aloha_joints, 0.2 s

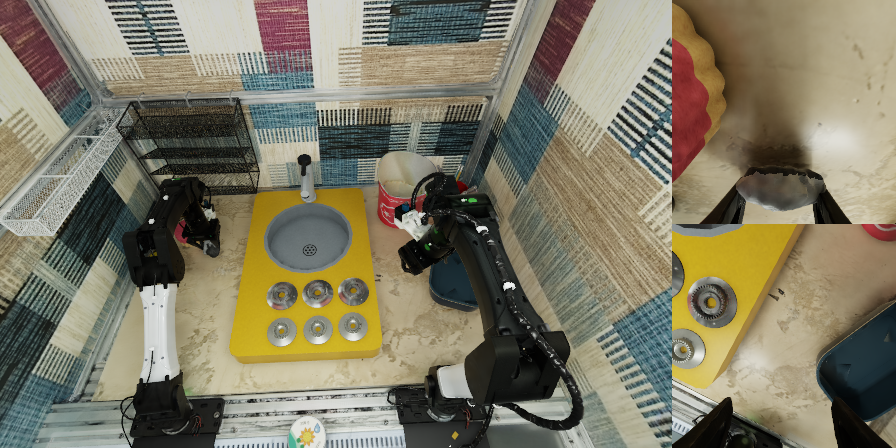R joints 3 77 82 -79 -8 -27, 263 -269 220, 24 14 -96, 50 -87 -1, 71. L joints 4 149 139 -83 3 2, 482 330 25, -7 -4 -100, 4 -100 4, 45. Camera -147 -75 853, 64 -1 -77, -4 -100 -2
[0.068, 2.597, 2.422, -1.455, 0.045, 0.033, 0.49, 0.047, 1.345, 1.426, -1.387, -0.137, -0.473, 0.77]

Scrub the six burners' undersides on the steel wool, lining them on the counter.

[0.069, 2.597, 2.422, -1.455, 0.044, 0.033, 0.47, 0.047, 1.345, 1.425, -1.387, -0.137, -0.473, 0.77]
